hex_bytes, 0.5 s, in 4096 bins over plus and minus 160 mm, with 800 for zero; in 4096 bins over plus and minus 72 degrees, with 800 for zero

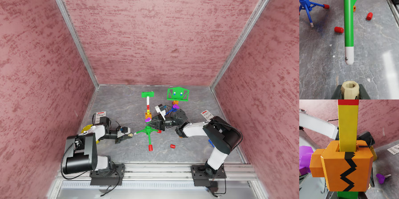R 10 644 341, -99 -5 -13, -14 49 86, 20. L -112 779 319, 87 48 15, 11 12 -99, 22. Camera 863, 2 78 63, 100 -3 0

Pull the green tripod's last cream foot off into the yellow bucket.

800800800800800800FDA7927D75457E1660771F17
